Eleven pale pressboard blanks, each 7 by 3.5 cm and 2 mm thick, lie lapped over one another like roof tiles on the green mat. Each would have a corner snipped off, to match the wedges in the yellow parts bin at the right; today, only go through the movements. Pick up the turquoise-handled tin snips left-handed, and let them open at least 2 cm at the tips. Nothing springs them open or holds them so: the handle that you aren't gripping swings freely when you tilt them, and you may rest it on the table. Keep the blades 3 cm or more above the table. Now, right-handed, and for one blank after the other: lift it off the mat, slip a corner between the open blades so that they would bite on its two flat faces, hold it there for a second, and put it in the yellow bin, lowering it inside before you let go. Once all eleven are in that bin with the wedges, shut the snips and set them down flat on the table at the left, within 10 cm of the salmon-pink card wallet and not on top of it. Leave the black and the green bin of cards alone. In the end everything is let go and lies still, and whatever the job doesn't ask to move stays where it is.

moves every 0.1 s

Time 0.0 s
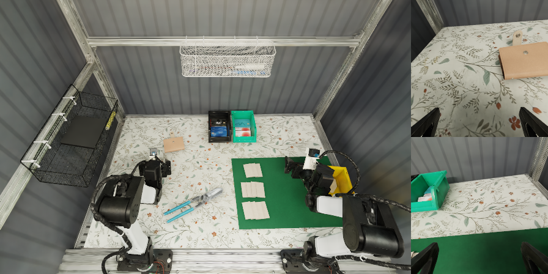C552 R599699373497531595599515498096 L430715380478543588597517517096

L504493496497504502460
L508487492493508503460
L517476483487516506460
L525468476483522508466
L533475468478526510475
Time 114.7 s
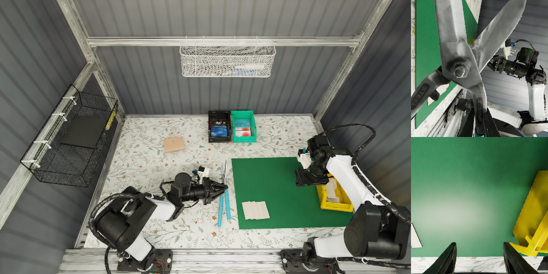C552 R594701343505600507600495505053 L516696334597516520513403518013

R431519482496504496500
R431520484497505496500
R431521486498505496500
R431524488497506496500
R431526487497506496500
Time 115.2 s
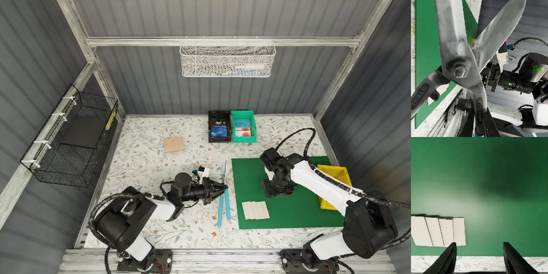C552 R563710334509600501599491513053 L516696334597516520513403518013

R438522491498506497500
R444515496501506498500
R455509501502506499500
R462508500501505499500
R473507500500505499500
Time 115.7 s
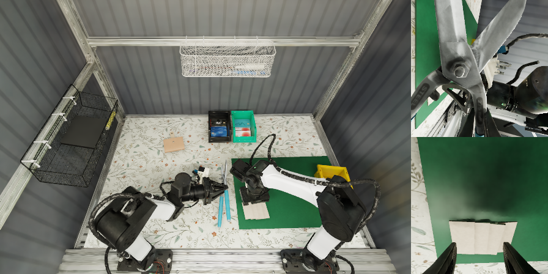C552 R544716331512599499599489513053 L516696334597516520513403518013

R480505500500504499500
R488503501500503499500
R492501501
R495501502
R495501501
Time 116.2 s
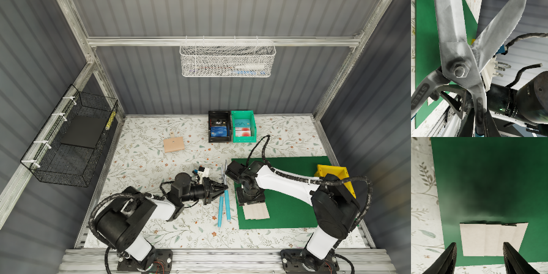C552 R541717331512599500599488510053 L516696334597516520513403518013

R495501501
R495501501
R497501501
hold
hold
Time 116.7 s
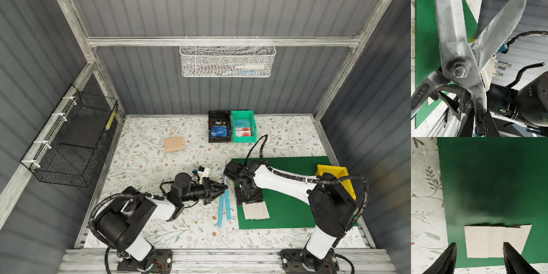C552 R539717331512599500599488510053 L516696334597516520513403518013

R502500499
R502500499
R502500499
hold
hold
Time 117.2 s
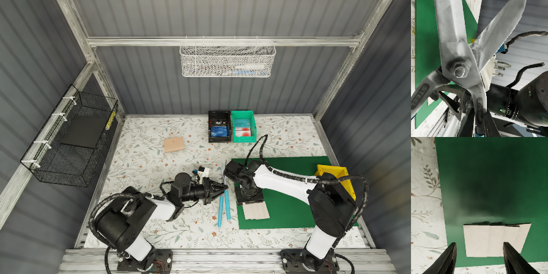C552 R540717331512599499599488510053 L516696334597516520513403518013

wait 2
R500506500
R500510499
R500513499
R501515499501500500500
R501515498
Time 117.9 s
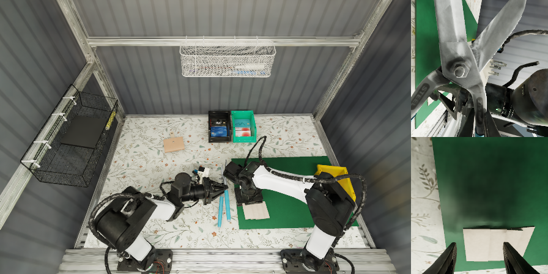C552 R540719331513599499599487510053 L516696334597516520513403518013

R501515498502500501500
R500514499
R501513499
R500509501
R500507501
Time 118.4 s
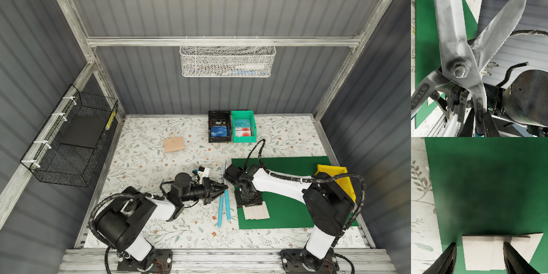C552 R540722330512599500599488510053 L516696334597516520513403518013

R501506500
R502506499
R502505499
R502504499
R501502500
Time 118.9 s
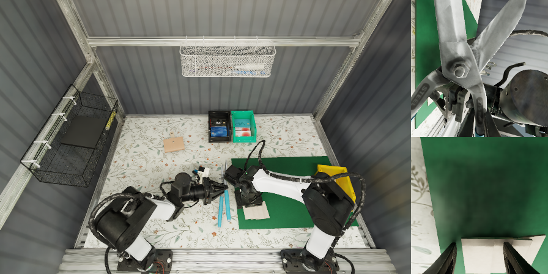C552 R540723330512599500599488510053 L516696334597516520513403518013

hold
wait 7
R500501500501501500473
R500501500501501500473
R503501500500501499485
R503501499499500499492
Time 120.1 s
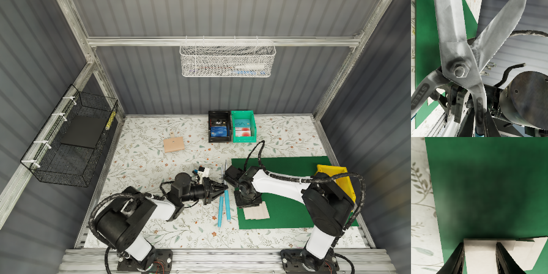C552 R539724330511599501599489509035 L516696334597516520513403518013

R503500499500500499492
R503500499500500499492
R502488499500505500490
R502475500500509502490
R502458507500518505490
R500442515501525509490
R496444529503531513490
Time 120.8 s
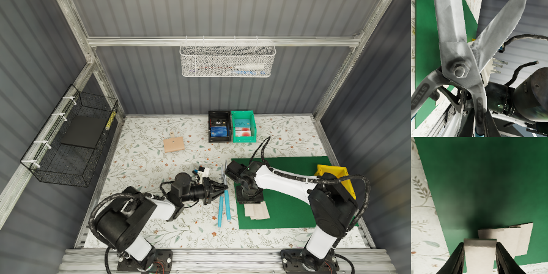C552 R540716333509600501599491493035 L516696334597516520513403518013

R496456535502533513490
R498471536500533512490
R497479538499533512490
R495484540499533513490
R494486542499533513490
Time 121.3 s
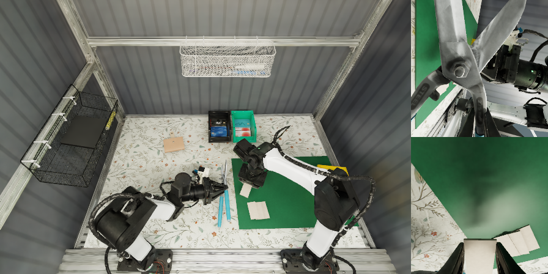C552 R542708348498600503587503451035 L516696334597516520513403518013

R493484544500533514490
R492482546502533515490
R491483543502530514490
R490483540502527513490
R480483532502521511490
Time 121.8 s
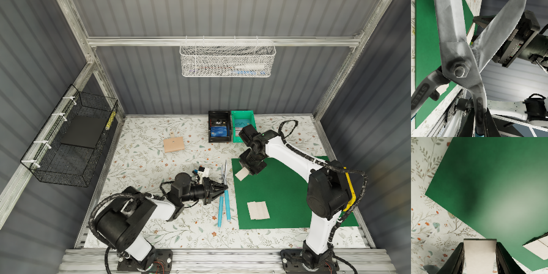C552 R542706362488599507562513422035 L516696334597516520513403518013

R471483525502516509490
R467484516502510507490
R466485509501505506490
R472487502500502504490
R478488501499501503490
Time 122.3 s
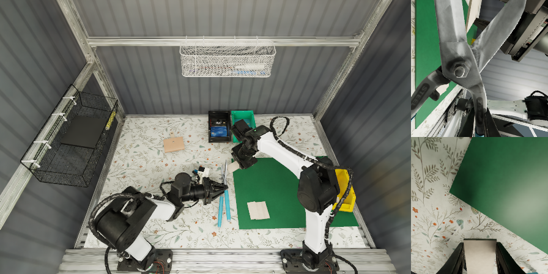C552 R533704367485598511552518416035 L516696334597516520513403518013

R484489501
R487490501
R491491501
R493491501
R494491501
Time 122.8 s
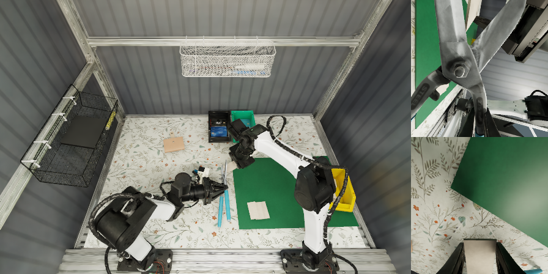C552 R531703366485598510550517415035 L516696334597516520513403518013

R493491502
R493491502
R494493501
R496496499
R498499498
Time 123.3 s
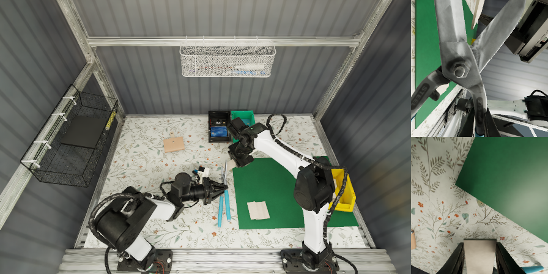C552 R529701367483598511551518416035 L516696334597516520513403518013

hold
hold
hold
hold
hold
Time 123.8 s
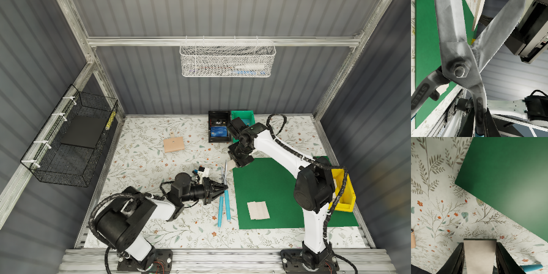C552 R529701367483598510551518416035 L516696334597516520513403518013

hold
hold
hold
hold
hold
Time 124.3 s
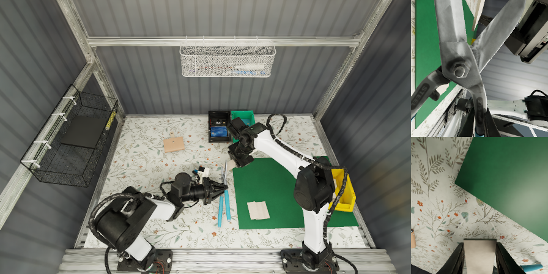C552 R529701367483598510551518416035 L516696334597516520513403518013

hold
hold
R513502500501499500490
R525504500501497499490
R550505495501492497490
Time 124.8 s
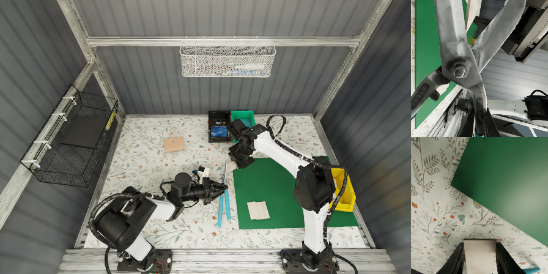C552 R532705366484598508553515417035 L516696334597516520513403518013

R570496493503488496490
R581484491506484496490
R580478490508479496490
R577481486507476495490
R577487483505474493490
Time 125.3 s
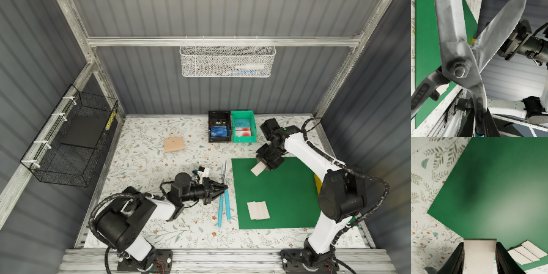C552 R562701364488599509566515426035 L516696334597516520513403518013

R579490480503473492490
R580491478503473491490
R580490477503472491490
R579490476503472491490
R578490476503471491490
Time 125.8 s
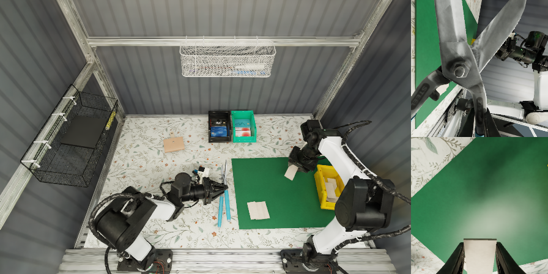C552 R595698359493599510583511445035 L516696334597516520513403518013

R577491475502471490490
R576492475502471490490
R575492475502471490490
R571501478502471491490
R567510481503472491490
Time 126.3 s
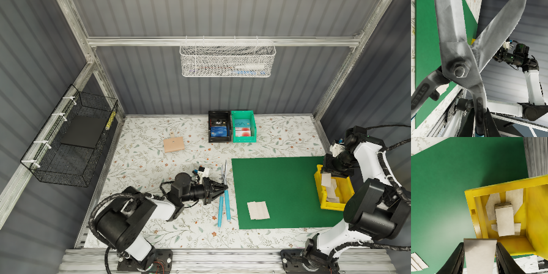C552 R626697352500599511595504469035 L516696334597516520513403518013

R545527490503478493490
R526543496502483495490
R508547499501489498490
R503541502501493498490
R505527504503496498490
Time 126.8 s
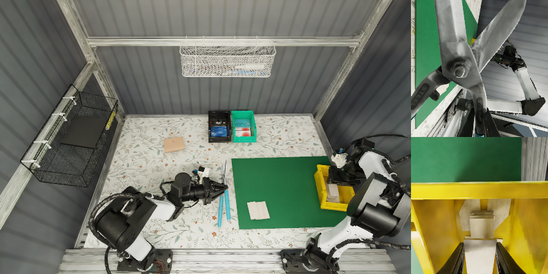C552 R634711349501599510599501484035 L516696334597516520513403518013

R505519504504498498490
R504512502503499498490
R502508499
R501506498
R500505497
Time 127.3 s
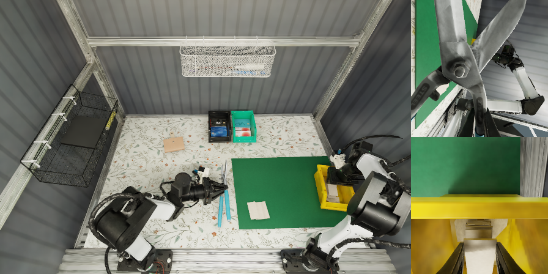C552 R635713351503599514599499485035 L516696334597516520513403518013

R500505495
R499505495
R499504495
R500502497
hold
